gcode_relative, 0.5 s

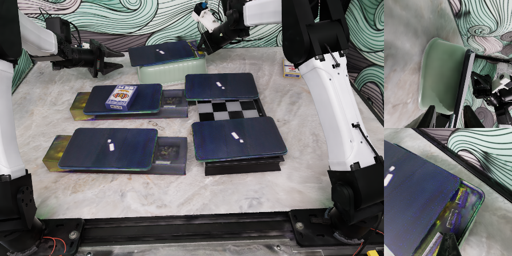R 592 -57 86, 51 59 -63, 73 -68 -4, 0. L 545 207 75, 45 -81 -36, 22 -29 93, 32. Camera -218 -13 508, 71 -1 -70, -3 -100 -2

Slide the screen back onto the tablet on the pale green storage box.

T1 G91 G1 X0.0 Y-1.9 Z-2.3 A-0.4 B1.3 C0.1 S0.0
T2 G91 G1 X-0.7 Y9.3 Z1.8 A9.6 B4.5 C17.6 S0.0
